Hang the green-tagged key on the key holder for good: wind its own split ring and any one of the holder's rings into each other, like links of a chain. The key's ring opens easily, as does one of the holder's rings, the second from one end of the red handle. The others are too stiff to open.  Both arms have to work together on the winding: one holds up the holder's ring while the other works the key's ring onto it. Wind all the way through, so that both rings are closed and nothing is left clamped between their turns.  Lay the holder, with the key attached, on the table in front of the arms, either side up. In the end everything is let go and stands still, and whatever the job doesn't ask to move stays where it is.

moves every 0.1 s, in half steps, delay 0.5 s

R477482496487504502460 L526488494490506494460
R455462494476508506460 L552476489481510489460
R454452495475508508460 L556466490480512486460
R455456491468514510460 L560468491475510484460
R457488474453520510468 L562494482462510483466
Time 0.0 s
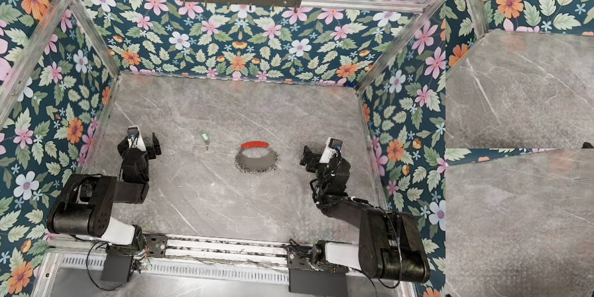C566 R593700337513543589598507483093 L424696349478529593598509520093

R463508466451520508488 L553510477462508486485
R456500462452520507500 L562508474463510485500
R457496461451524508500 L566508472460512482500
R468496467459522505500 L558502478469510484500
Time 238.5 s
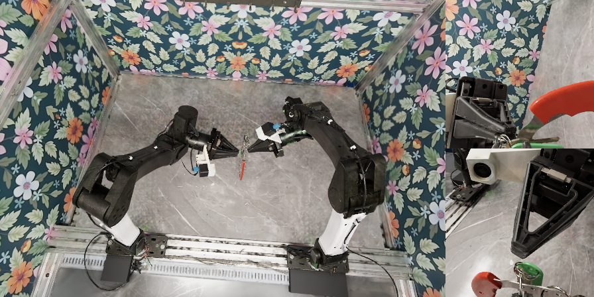C566 R523673323410535474472501596001 L513672320596515478481596480014

R496494507499514510500 L492488509489438504500
R497494510501514511500 L491488511489436504500
R496494515502516513500 L489494509488436505500
R497494516502516513500 L487500510485434508500
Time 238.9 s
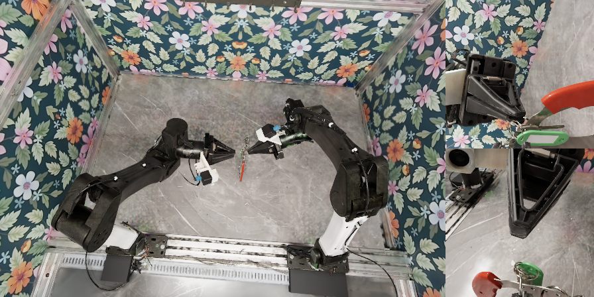C566 R523674322409533476475502597001 L512669319598518503483595474014

R497492519502516513500 L484504510482432509500
R498490521504516514500 L482510509482430509500
R499490523505516515500 L482514509482430509500
R498490521505518515500 L481516510484428510500
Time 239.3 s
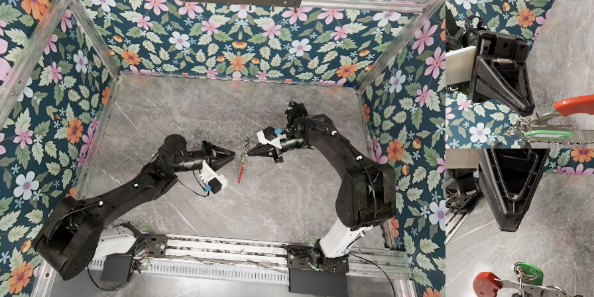C566 R523674320406530481481503598001 L512666316594520527489594468014

R498486524507516514500 L478510513484428510500
R496482526510516513500 L480494514488426508500
R497480529512514513500 L486478517492426504500
R498482524511514512500 L489480517492426504500
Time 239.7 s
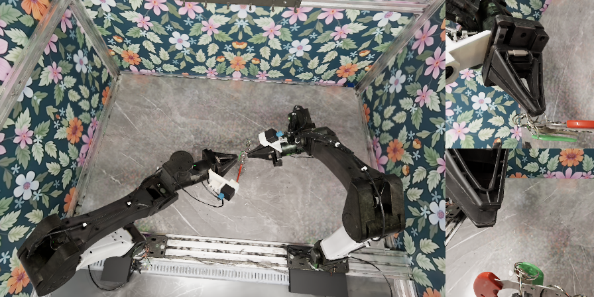C566 R523675319404526488489505599001 L513664313584525548494592462014

R498482524512514510500 L489492517490426505500
R499480523513514509500 L487496512492426506500
R499480523515512507500 L488494511492428506500
R498482524515512507500 L489492509493430505500
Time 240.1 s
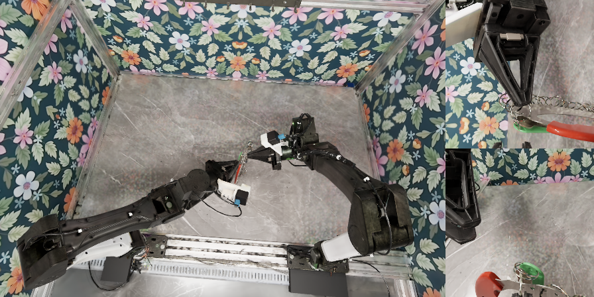C566 R523675320402521496497507600001 L514665310567534567500589455014

R498486524515510504500 L488494511495430506500
R499490523515510504500 L486496507496432507500
R499488523514510502500 L479502506499448507500
R499492520514508502500 L469506508502464507500
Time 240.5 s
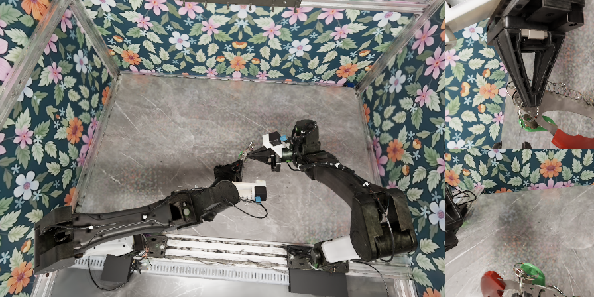C566 R523675320401517500502508600001 L518664309544540581509587452014

R500494518513508500500 L464508514505478507500
R501498514508506499500 L476502516506484505500
R501502508504504498500 L490500518507490504500
R500504506 L491502523509490502500
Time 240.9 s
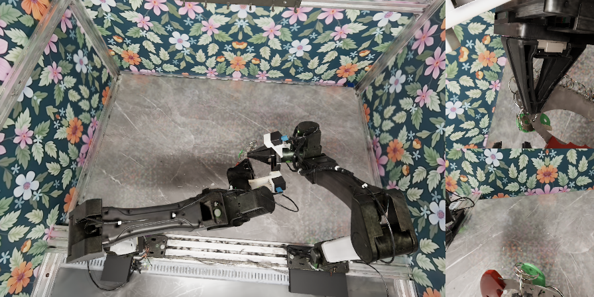C566 R523674320401514502503507600001 L522663310520545587522585451014

R500504503 L494502526509492502500
L496500520509492502500
L497502513507494504500
L497504510507494504500
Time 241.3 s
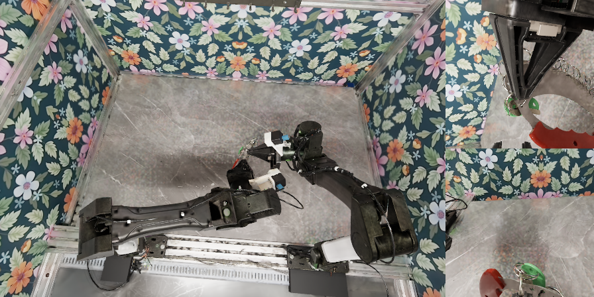C566 R523673322401514506506502600001 L519664310514546587522585452014

L495504509507494504500
L496502507507494504500
L495504509507494504500
L496504507505494504500
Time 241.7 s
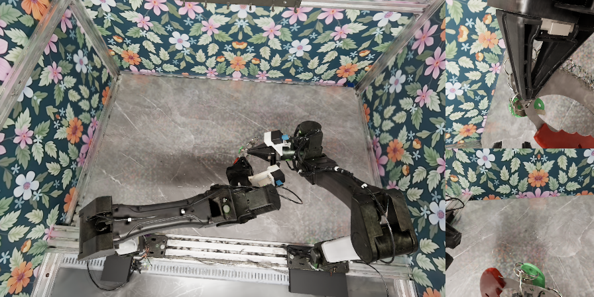C566 R523673323401514506507502600001 L518664312513546588524585452014

L496500505
L496498505
L497496503
L499496502
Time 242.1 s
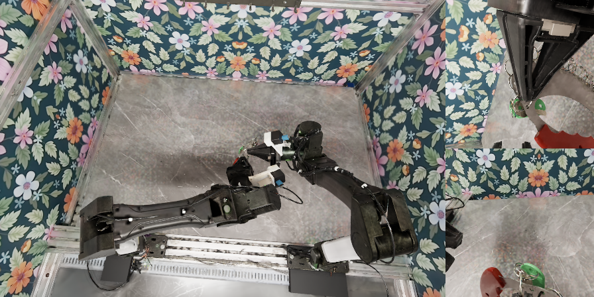C566 R523673323401515506507502600001 L518664313512545589524585453014

hold
hold
hold
hold
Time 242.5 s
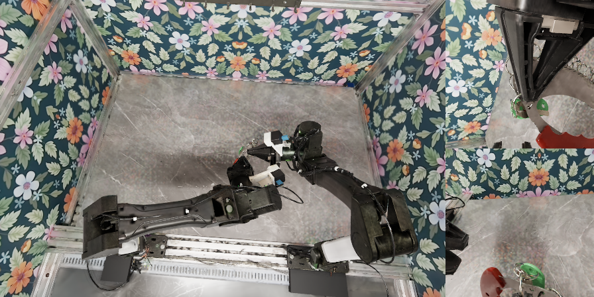C566 R523673322401515506507502600001 L518665313510544589523587455014

hold
hold
hold
hold
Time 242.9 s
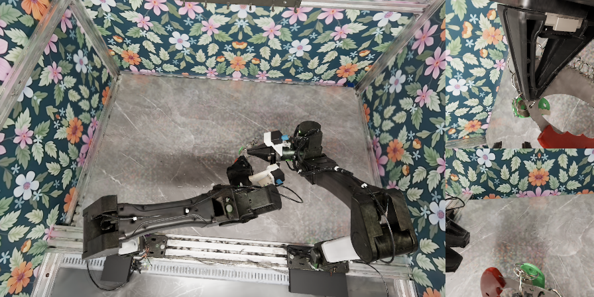C566 R523673323401515506507502600001 L518665313509544590523586455014

hold
L498506506506514492495
L495512512513526482495
L491514516518536476500
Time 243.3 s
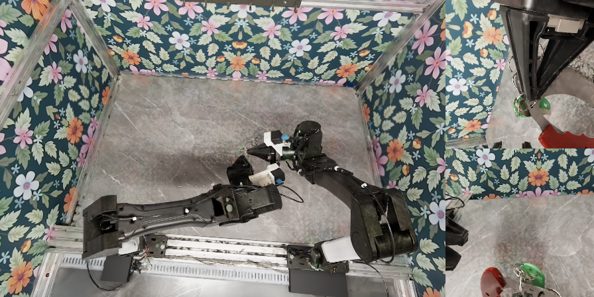C566 R523673323401515506507502600001 L518664313510544590524586455014

L504490517521542466500
L523468517525546455500
L530462515527550452500
L530458507522540461500
L529456503523538464500
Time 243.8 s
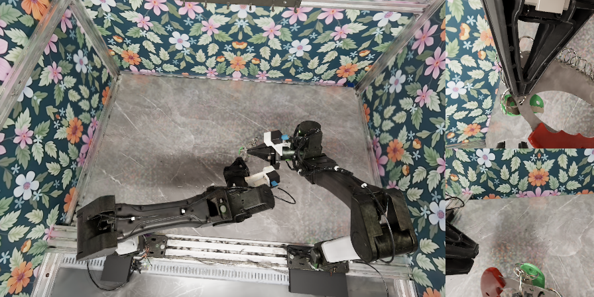C566 R523673323401515506507502600001 L513672315515542590520587456009

L527454499523538464500
L514466499523536467500
L516470500518530476500
L523468498514522480500
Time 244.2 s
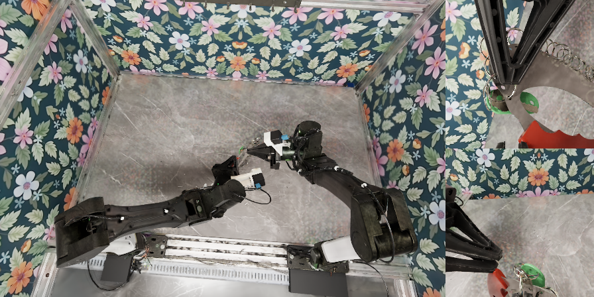C566 R523673323401515506507502600001 L512675319534533588524587458009

L525470495512518486500
L521480494508514491500
L517486496505510494500
L513484498505508494500
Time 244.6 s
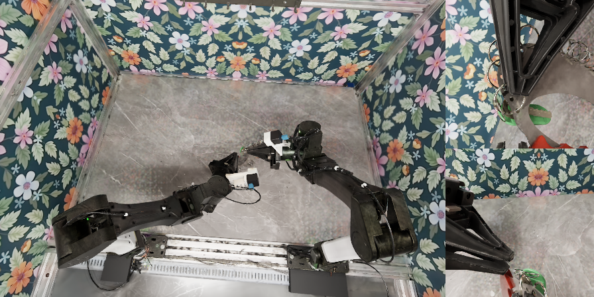C566 R523673323401515506507502600001 L513674321547523585530587460009

L511482496506508492500
L510478498506508492500
L510476495506508492500
L510478495506508492500
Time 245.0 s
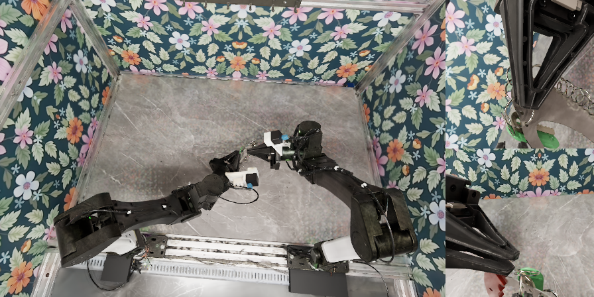C566 R523673323401515506506502600001 L515673322551519584531587461009

L507480495505506494500
L505484497504504495500
L501492498
L498494499
